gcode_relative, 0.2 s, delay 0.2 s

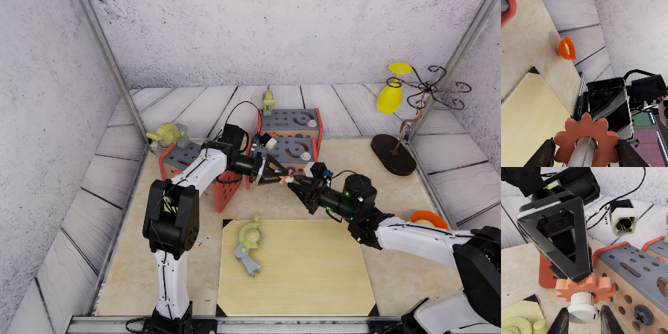R 347 -12 221, 59 80 -12, 81 -59 3, 26. L 370 22 226, -19 -96 -20, -35 -12 93, 50. Camera -125 94 848, 65 2 -76, 1 -100 -2

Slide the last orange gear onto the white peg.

T1 G91 G1 X1.8 Y1.8 Z0.5 A2.1 B-1.6 C0.0 S10.3
T2 G91 G1 X-0.1 Y0.1 Z-0.6 A0.1 B0.1 C0.1 S36.7
